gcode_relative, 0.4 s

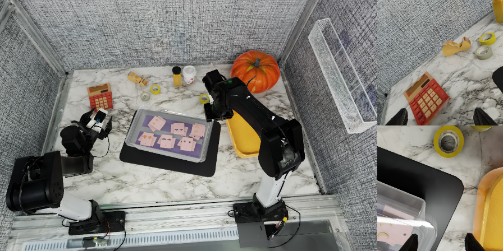R 356 -165 119, 17 3 -99, 11 -99 -1, 46. L 399 297 123, 95 -25 -18, -31 -80 -52, 69. Camera -87 -25 889, 47 -3 -88, -6 -100 0

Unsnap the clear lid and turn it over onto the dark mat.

T1 G91 G1 X-45.9 Y-1.9 Z0.1 A-0.2 B0.5 C-10.3 S31.2
T2 G91 G1 X0.3 Y-12.2 Z-1.5 A7.4 B-2.9 C-8.5 S60.5
